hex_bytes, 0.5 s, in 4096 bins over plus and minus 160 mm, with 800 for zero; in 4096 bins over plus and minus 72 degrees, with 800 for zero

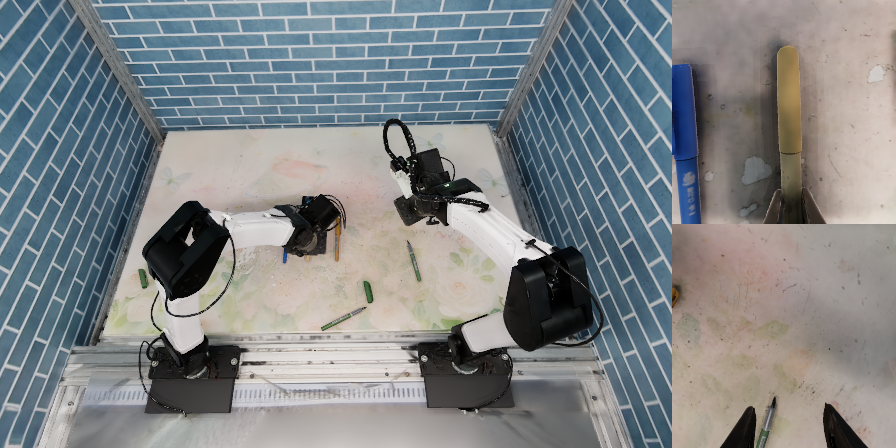R 166 749 522, -12 84 53, 88 -16 45, 41. L -92 876 484, 1 92 38, 100 1 -4, 10. Camera 898, -2 85 53, 100 2 0

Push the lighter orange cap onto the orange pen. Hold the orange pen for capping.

7719C57F37F86C3A3889C8077FF8067F5808801FFF
